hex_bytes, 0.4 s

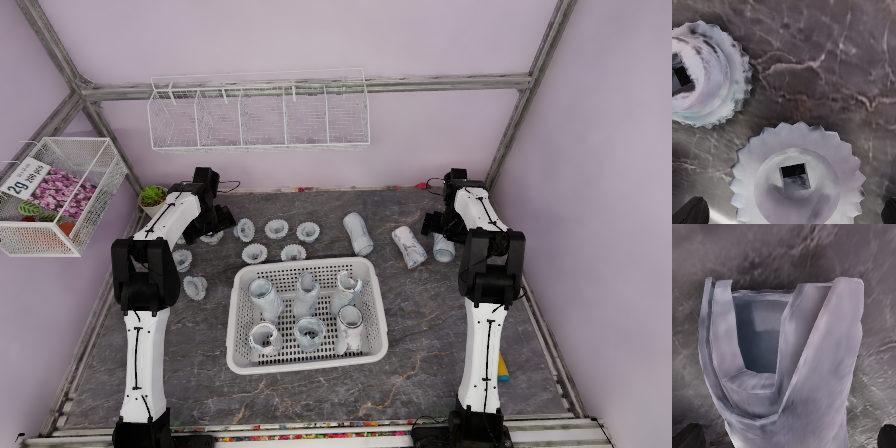R 307 834 630, 6 99 16, 94 0 -34, 89. L -375 826 658, -20 94 30, 84 1 54, 89. Camera 876, -1 77 64, 100 1 0

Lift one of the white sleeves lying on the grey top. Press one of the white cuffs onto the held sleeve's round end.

7F980284980080080000081180088480A7E27FE000
